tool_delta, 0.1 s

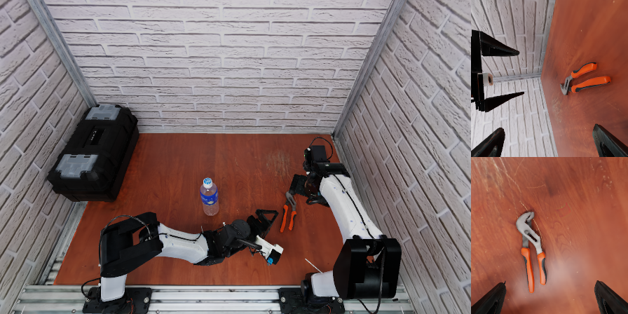R 269 742 434, 13 95 29, 92 0 -39, 91. L 129 772 345, 78 29 55, -22 96 -19, 91. Camera 893, 1 78 63, 100 -2 0

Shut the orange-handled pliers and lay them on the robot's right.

done
